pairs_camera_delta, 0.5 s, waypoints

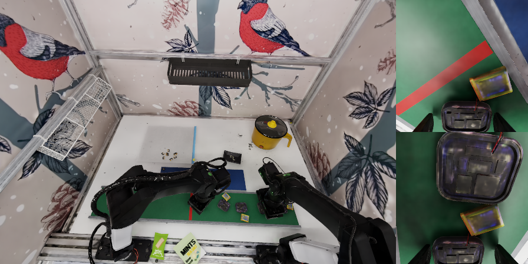R 286 326 737, -1 67 74, 17 73 -66, 64. L 16 310 743, -3 66 75, 63 -57 52, 64. Camera 809, 1 -66 -75

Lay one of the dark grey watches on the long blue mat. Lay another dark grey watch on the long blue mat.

R: position x=-2 y=-2 z=+4 rotation rx=+1.1 ry=+0.2 rz=+0.3 grip=-1 | L: position x=+2 y=+1 z=+6 rotation rx=-0.1 ry=+0.7 rz=+0.0 grip=-1
